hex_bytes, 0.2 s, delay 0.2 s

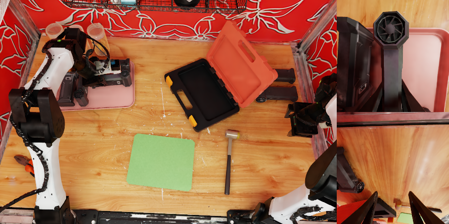R 426 774 303, -10 99 9, -4 9 -100, 63. L -235 816 501, 36 93 13, 12 9 -99, 31. Camera 852, 1 91 41, 100 -2 0

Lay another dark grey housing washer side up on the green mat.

7F879B8907A680880955B8208017A6800800800FFF
